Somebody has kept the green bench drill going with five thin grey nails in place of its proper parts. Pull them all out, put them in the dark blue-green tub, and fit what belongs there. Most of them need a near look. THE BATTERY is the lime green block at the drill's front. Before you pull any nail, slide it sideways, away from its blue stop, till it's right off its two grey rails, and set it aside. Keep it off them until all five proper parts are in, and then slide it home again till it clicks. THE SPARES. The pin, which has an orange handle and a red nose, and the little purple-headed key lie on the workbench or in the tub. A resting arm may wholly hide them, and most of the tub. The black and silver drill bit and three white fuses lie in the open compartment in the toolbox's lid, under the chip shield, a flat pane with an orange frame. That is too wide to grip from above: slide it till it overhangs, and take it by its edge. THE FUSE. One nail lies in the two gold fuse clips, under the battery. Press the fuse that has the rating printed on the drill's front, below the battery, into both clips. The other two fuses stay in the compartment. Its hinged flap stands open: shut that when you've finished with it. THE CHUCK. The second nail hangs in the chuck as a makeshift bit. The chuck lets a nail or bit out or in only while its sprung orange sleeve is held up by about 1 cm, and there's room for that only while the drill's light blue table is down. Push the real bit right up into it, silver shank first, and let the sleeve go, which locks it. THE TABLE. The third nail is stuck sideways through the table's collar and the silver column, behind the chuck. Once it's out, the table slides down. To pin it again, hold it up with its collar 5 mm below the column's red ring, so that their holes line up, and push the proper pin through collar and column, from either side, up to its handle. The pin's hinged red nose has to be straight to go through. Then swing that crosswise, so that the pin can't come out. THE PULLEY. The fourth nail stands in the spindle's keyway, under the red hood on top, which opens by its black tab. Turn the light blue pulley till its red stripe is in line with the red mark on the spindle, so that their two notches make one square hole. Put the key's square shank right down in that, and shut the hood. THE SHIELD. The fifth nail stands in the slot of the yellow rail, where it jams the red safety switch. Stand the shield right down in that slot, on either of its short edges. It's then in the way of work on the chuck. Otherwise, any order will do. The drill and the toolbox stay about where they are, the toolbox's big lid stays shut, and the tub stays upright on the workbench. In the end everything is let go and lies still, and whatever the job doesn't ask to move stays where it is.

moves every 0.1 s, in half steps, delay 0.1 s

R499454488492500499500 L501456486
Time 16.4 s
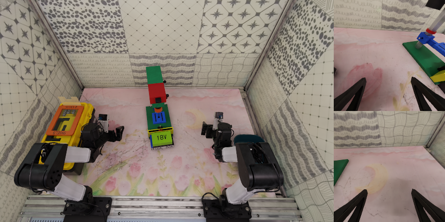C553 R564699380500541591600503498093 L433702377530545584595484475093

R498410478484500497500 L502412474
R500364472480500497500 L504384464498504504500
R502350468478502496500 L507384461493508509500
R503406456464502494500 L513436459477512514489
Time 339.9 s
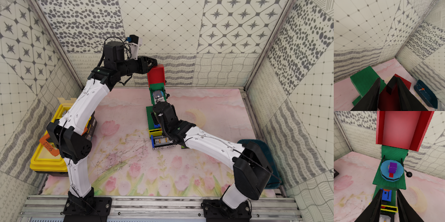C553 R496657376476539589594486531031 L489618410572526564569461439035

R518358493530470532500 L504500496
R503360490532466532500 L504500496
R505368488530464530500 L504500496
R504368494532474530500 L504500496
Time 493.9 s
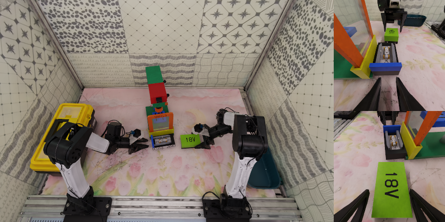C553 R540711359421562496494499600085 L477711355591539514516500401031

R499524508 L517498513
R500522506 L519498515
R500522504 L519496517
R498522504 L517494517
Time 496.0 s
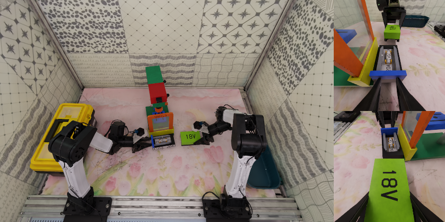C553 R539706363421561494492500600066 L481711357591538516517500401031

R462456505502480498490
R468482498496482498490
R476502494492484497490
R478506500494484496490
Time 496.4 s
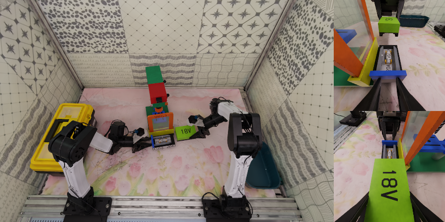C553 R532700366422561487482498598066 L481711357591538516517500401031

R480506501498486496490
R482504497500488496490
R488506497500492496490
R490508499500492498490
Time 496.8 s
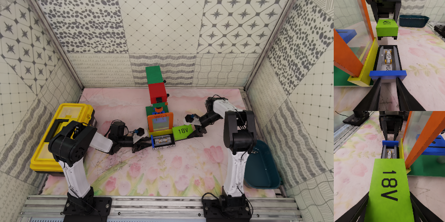C553 R529702367423562483477499597066 L481711357591538516517500401031

R490508501500494498490
R488510503500494498490
R490506501500494498490
R494504500502494498490
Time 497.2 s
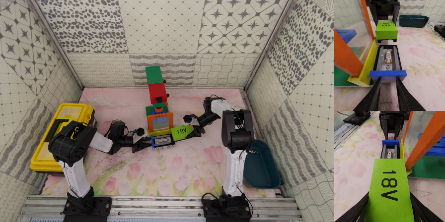C553 R527703368424562481475500597066 L481711357591538516517500401031

hold
hold
hold
hold
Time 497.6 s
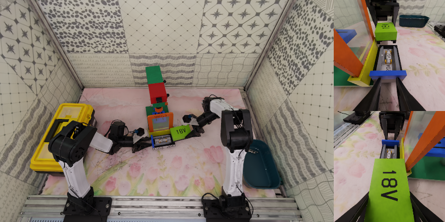C553 R527704368424562480474499597066 L481711357591538516517500401031

hold
hold
hold
hold
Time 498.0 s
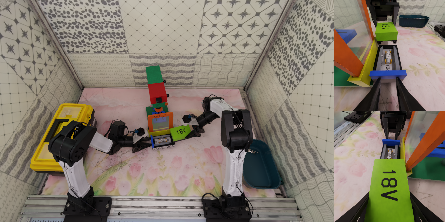C553 R527704368425563480473499596066 L481711357591538516517500401031

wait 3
R498504502
R496510502
R494512502
R492518503
R492522503
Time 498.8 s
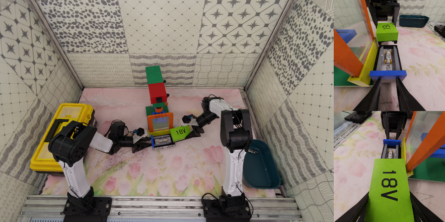C553 R526704368425563479472499596066 L481711357591538516517500401031

R494522504
R496520502
R498516500
R500514498
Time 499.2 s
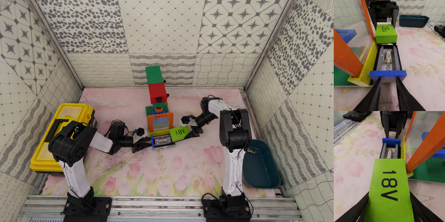C553 R526705368425563479472498596066 L481711357591538516517500401031

R500512498
R500512496
R500510496
R500508498
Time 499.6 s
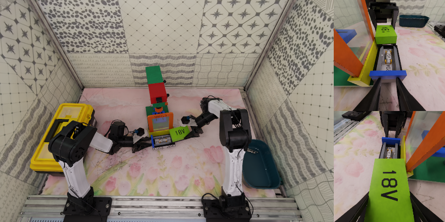C553 R526706368425563479473499596066 L481711357591538516517500401031

hold
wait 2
R500500496
R499500490
R501500486
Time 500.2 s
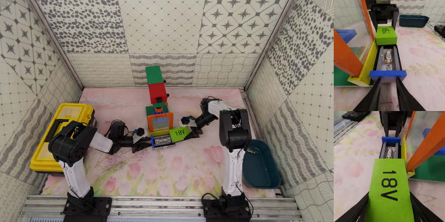C553 R525707367424562479473499596066 L481711357591538516517500401031

R505498484
R505498486
R503498488502496494490
R503496490502496494490
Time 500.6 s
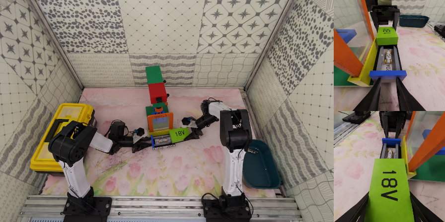C553 R525707367422560480475499597066 L481711357591538515517500401031

R503496490502496494490
R503496490502496494490
R503496490502496494490
R501498488502496494490
R497498490500498494490
R497498490
R495500490
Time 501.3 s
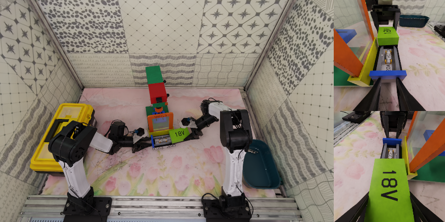C553 R525707366423561480474499597066 L481711357591538515517500401031

R497500490
R499500490
R499500492
R501500492
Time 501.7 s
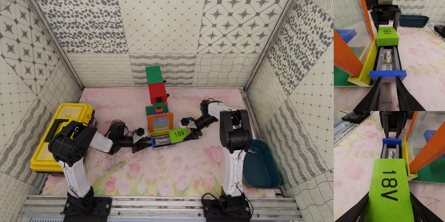C553 R524707366423561481475499597066 L481711357591538515517500401031

R501500492
R501500492
R501500492
R501500492
R501500492
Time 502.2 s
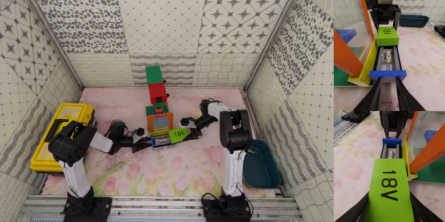C553 R524707366424562481474498597066 L481711357591538515517500401031

R501500492
R501500492
R501500492
R501500492
R499502490498510500490
R497502488498520502490
R497502490496518502490
R498502496496510502490
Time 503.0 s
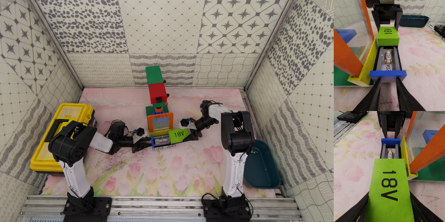C553 R524707365423562487482498598066 L481711357591538515517500401031

R490502497
R482502497
R476502496
R470502496
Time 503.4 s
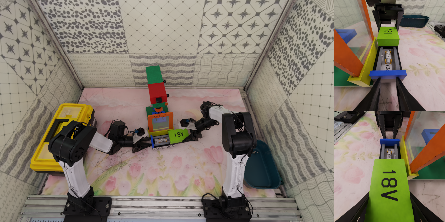C553 R523707364423563487483498598066 L481711357591538515517500401031

R470502496
R472500496
R476500498
R478500498
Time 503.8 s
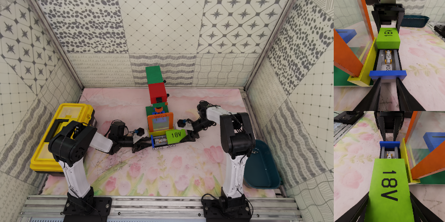C553 R520707364423563487483499598066 L481711357591538515517500401031

R476500498
R476500498
R480500497
R484500499498500506490
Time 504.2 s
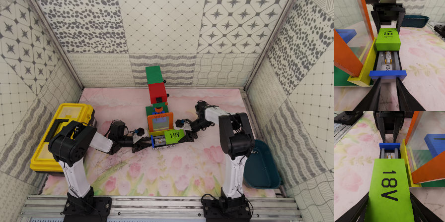C553 R518707363424563487483499599066 L481711357591538515517500401031

R486500499498498506490
R486500499498498506490
R488500499498498506490
R488500501498498506490
R488500501498498506490
R488500501
R488500501
R490500501
R492500501
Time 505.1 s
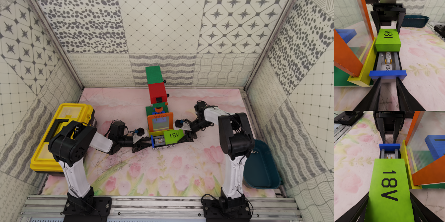C553 R517707363423563487482499598066 L481711357591538515517500401031

hold
hold
R504498502
R504498502
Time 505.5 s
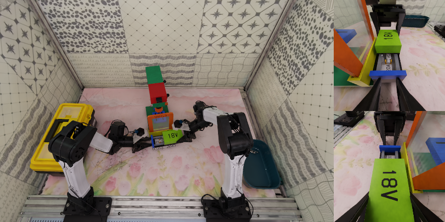C553 R516707363422561486481499598066 L481711357591538515517500401031

R504498502
R504498502
R504498502
R504498502
R504498500
R504498500
hold
R502500500
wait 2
R500500498500500500504
R500502498
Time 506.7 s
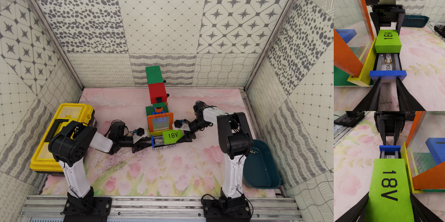C553 R516707363422561486481499598066 L481711357591538515517500401031

R500502498500500500514
R500502498500500500514
R498502502502500500510
R497502512508500499500
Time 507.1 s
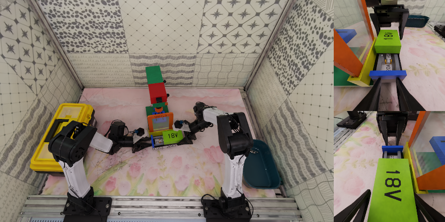C553 R516707361422561484481502598079 L481711357591538515517500401031

R519500519506504506500
R540498523507508510500
R552496523505510516500
R562496524503512518500
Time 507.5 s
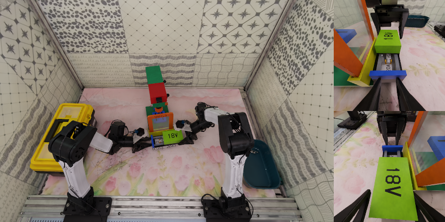C553 R520707362420558486484502599079 L481711357591538515517500401031

R556496522505508520500
R552494521505506520500
R533494518507504514500
R515490519511502509500
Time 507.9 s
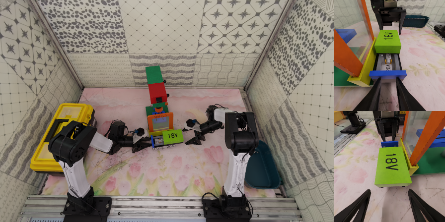C553 R530708363415551489490505599079 L481711357591538515517500401031

R502488522512498505500
R500490522512498503500
R498496524511504509479
R496502524509510515479
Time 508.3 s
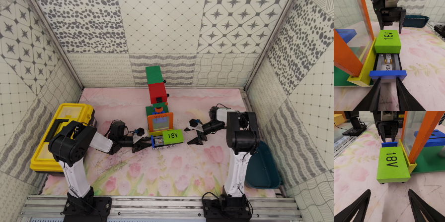C553 R530707363413549489490503599070 L481711357591538515517500401031

R496508522507514522467
R495516518506516526477
R498516522506518528467
R498514524506518528478
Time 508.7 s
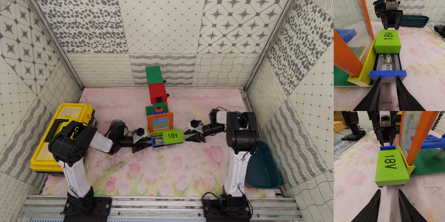C553 R529709363408539494495503600026 L481711357591538515517500401031

R500506526507514520489
R500500524509508513500
R502496524511506507500
R503498518508504503500
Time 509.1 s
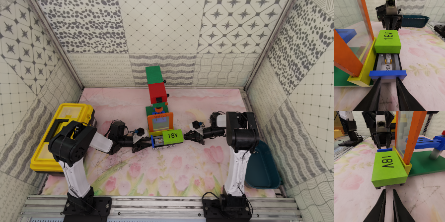C553 R528709364405531499499502600016 L481711357591538515517500401031

R489500509506502502500
R474500502504500504500
R464496496502498504500
R460488499504496504500
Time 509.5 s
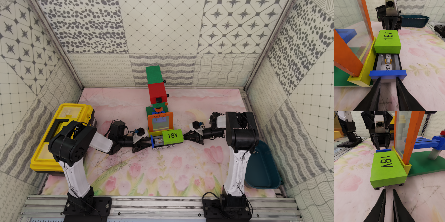C553 R526711363404530499500504600016 L481711357591538515517500401031

R460482503508496503500
R456478501510496503500
R454474495508494503500
R449468491506494506500
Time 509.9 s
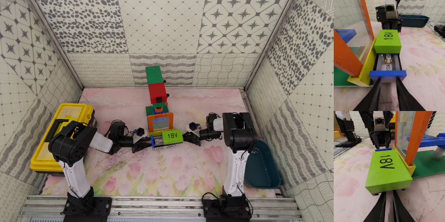C553 R523713364405531500501503600015 L481711356591538515517500401031

R439464488507492508500
R431460483507490510500
R422456479507488510500
R420450477505486514500
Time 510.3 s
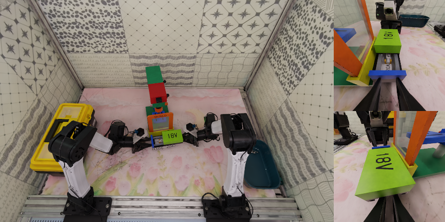C553 R520715364406535503504502600015 L481712356591539515517499401031

R420444473505484516500 L502496502
R428438473505482518500 L504494504
R434432472507482520500 L506492504
R436428472509480521500 L506492504504502498500
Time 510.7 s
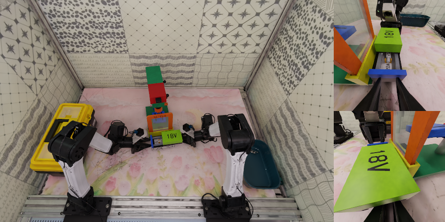C553 R518717365407537505508505600014 L480712356591539515518498402031

R436428470509478521500 L506492504504502498500
R436428470512476523500 L506492504504502498500
R442430474511478521500 L506492504
R446432478511480521500 L506492504504502498500
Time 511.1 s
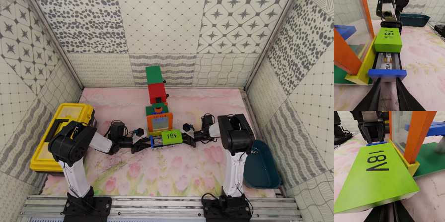C553 R518718364408538506509506599014 L480712356591539515518498402031

R451432481513480519500 L506492504504502498500
R455434485513482517500 L506492504504502498500
R459436489513484517500 L506492504504502498500
R459434489515484517500 L506492504504502498500
R457434489515484517500 L506492504504502498500
R457434489515484517500 L506492504504502498500
R457434489515484517500 L506492504504502498500
R459436489515484517500 L506492504
R459436489515484517500 L506492504504502498500
R459436489515484517500 L506492504504502498500
R457436489515484517500 L506492504
R459436489515484517500 L506492504
R459436487513484517500 L506492504
R459436487513484517500 L506492504
R459436487513484517500 L506492504
R459436489515484517500 L506492504
R459434489515484517500 L506492504
R500500500500500500500 L506492504
L506492504
R496496500 L506492504
R496496500 L506492504
R496496500 L506492504
R498498500 L506492504
R500500500500500500500 L506492504
L506492504
L506492504
L506492504
L506492504
L506492504
L506492504
L506492504
L506492504
L506492504
L506492504
L506492504
L506492504
L506492504
L506492504
R508498501 L506492504
R518496503 L506492504
R528492504 L506492504
R534488506 L506492504
R541486511 L506492504
R545484517 L506492504
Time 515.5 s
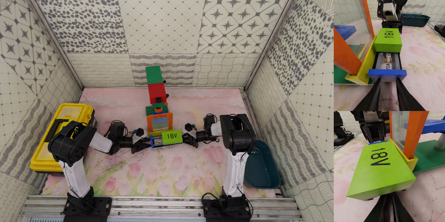C553 R523716364408538505509508599014 L480712356591539515518498402031

R545486513 L506492504
R545488509 L506492504
R530492504 L506492504504502498500
R518496501 L506492504
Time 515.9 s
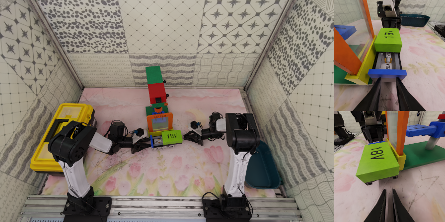C553 R529714366407538506509507599014 L480712356591539515518498402031

R506484502506494504500 L506492504
R505470508511492507500 L506492504
R507458514515490511500 L506492504
R509452513515488513500 L506492504
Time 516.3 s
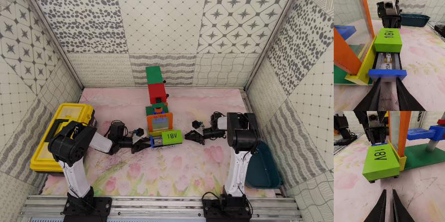C553 R529711366406535503505504600014 L480712356591539515518498402031

R508466505511492509500 L506492504
R506482500504494506500 L506492504
R504494494 L506492504
R504496500 L506492504
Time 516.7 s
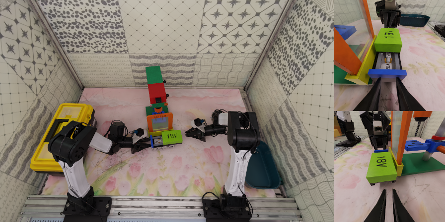C553 R530707367405531501501500600014 L480712356591539515518498402031

R498498504 L506492504
R492498505 L506492504
R488498505 L506492504
R486500503 L506492504
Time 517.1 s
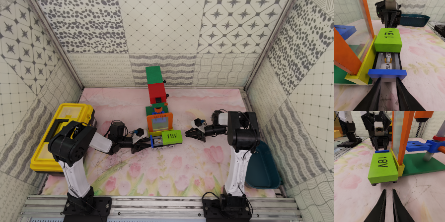C553 R530707367405530501501500600014 L480712356591539515518498402031

R482498499 L506492504
R484496499 L506492504
R490490505 L506492504
R497486508508500499500 L506492504
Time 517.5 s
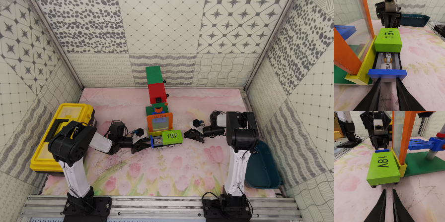C553 R528709366405530500501503600014 L480712356591539515518498402031

R498484506508500499500 L506492504
R498484506508500499500 L506492504
R498486506508500499500 L506492504
R498486506506500500500 L506492504
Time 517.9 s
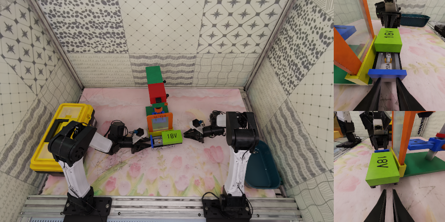C553 R528709366405530501501501600014 L480712356591539515518498402031

R498488504 L506492504
R498494500 L506492504
L506492504
L506492504
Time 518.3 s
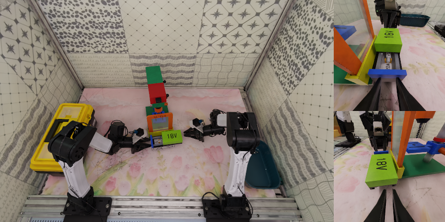C553 R527707367405530501501499600014 L480712356591539515518498402031

L506492504
L506492504
R495496492 L506492504
R491490487 L506492504
R487488487 L506492504
R485488493 L506492504
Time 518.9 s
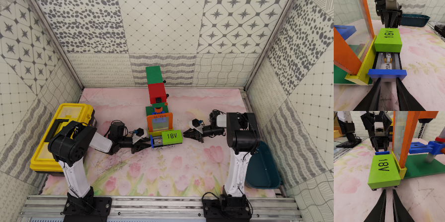C553 R526706365405531501501500600014 L480712356591539515518498402031

R490494499 L506492504
R490498499500500502500 L506492504
R488500499 L506492504
R492500501 L506492504
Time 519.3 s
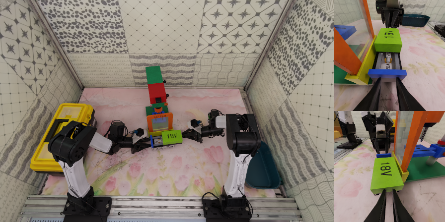C553 R524705364405530501501500600014 L480712356591539515518498402031

R494498502 L506492504
R494498500 L506492504
R494498500 L506492504
R494498498 L506492504
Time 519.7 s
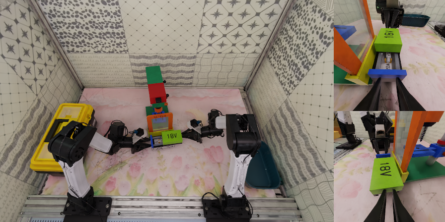C553 R524705364405530501501500600014 L480712356591539515518498402031

R494498498 L506492504
R494498498 L506492504
R496498498 L506492504
R496498498 L506492504
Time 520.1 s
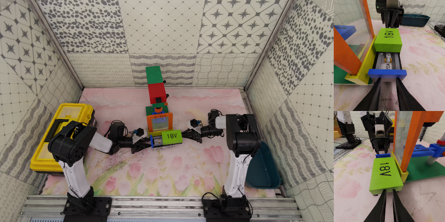C553 R524705365405530502502500600014 L480712356591539515518498402031

R496498498 L506492504
R496498498 L506492504
R496498498 L506492504
R496498498 L506492504
R490496495498496504500 L506492504
R483494489496494506500 L506492504
R479492485495492508500 L506492504
R473492480493490509500 L506492504
R473492482493492509500 L506492504
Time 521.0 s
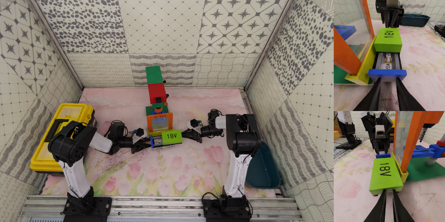C553 R524705365405530501501499600014 L480712356591539515518498402031

R470490478491490511500 L506492504
R464490474489490511500 L506492504
R462488473489488511500 L506492504
R458490475491490511500 L506492504
R452492477493492509500 L506492504
R450494479494492506500 L506492504
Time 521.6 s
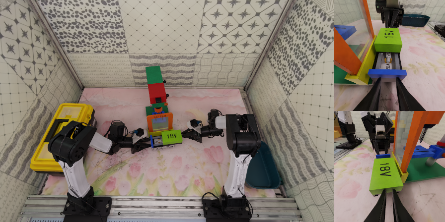C553 R524705365405530502502499600014 L480712356591539515518498402031

R450492479494490506500 L506492504
R452494479494488506500 L506492504
R481496487494496506500 L506492504
R504498502496502504500 L506492504
